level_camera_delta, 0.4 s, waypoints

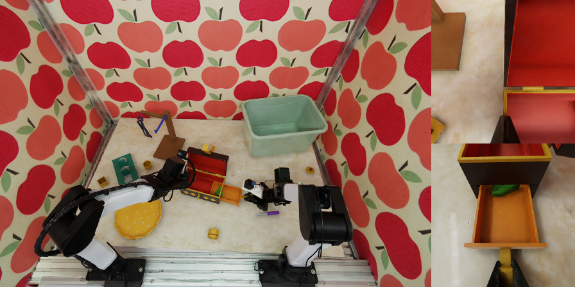R 125 858 357, -74 64 20, 27 2 96, 14. L -149 803 447, 20 73 65, 96 -1 -28, 4. Camera 885, -1 79 61, 100 1 0

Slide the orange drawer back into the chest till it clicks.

R460495518504504500486 L499504497498501501496
